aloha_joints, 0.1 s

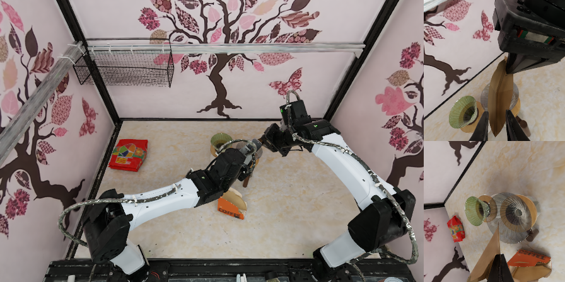R joints 20 90 88 -52 -12 57, 371 -135 258, 48 40 -78, -39 -70 -60, 1. L joints -57 89 66 3 -24 13, 317 -59 270, 81 -49 -31, -58 -73 -36, 18. Camera -152 57 885, 65 0 -76, 0 -100 0
[-1.000, 1.551, 1.144, 0.059, -0.416, 0.231, 0.19, 0.346, 1.568, 1.543, -0.903, -0.213, 0.998, 0.01]

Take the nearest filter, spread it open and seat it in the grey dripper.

[-0.969, 1.581, 1.125, 0.133, -0.393, 0.232, 0.18, 0.347, 1.563, 1.541, -0.904, -0.214, 0.996, 0.00]
